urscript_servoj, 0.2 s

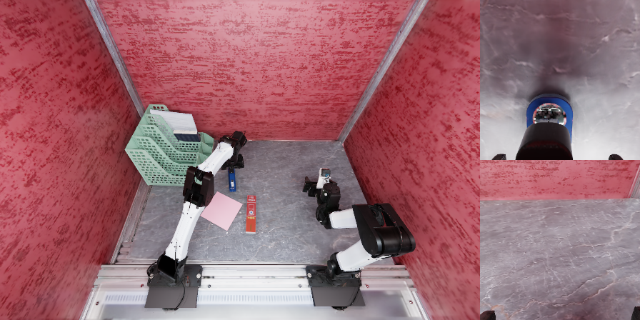R joints 3 91 19 54 10 1, 390 -314 111, 95 -12 -29, -11 -99 5, 88. L joints -24 147 137 -68 -6 -30, 503 96 54, 23 0 -97, 11 -99 2, 63. Camera -122 68 890, 63 -1 -78, 0 -100 1
servoj([0.0589, 1.5818, 0.3379, 0.9420, 0.1719, 0.0172]) # right
rq_move(0) # right
servoj([-0.4215, 2.5709, 2.3981, -1.1832, -0.0977, -0.5186]) # left
rq_move(72) # left

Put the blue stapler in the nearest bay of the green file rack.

servoj([-0.4118, 2.5718, 2.3915, -1.1733, -0.0978, -0.5070]) # left
rq_move(75) # left
